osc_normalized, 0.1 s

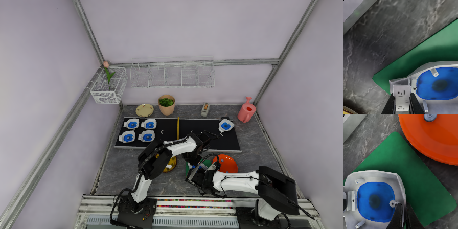R 182 -53 24, 54 -9 -83, -57 -77 -29, 6. L 245 27 35, -2 1 -100, -60 -80 1, 18. Camera -100 89 894, 64 8 -76, 9 -100 -3

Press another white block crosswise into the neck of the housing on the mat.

[0.000, 0.000, 0.000, 0.000, 0.000, 0.000, 1.00, -0.025, 0.026, -0.056, 0.039, 0.038, -0.005, 1.00]
